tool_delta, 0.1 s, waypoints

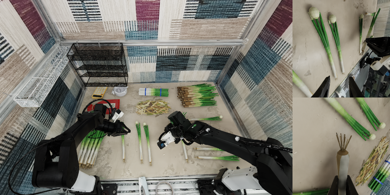R 111 713 312, -38 86 34, -56 -50 65, 13. L -120 685 307, 78 63 3, 63 -77 -8, 32. Camera 798, -1 78 63, 100 1 0

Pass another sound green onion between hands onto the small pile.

R546547485466522475497 L512538521476500498501
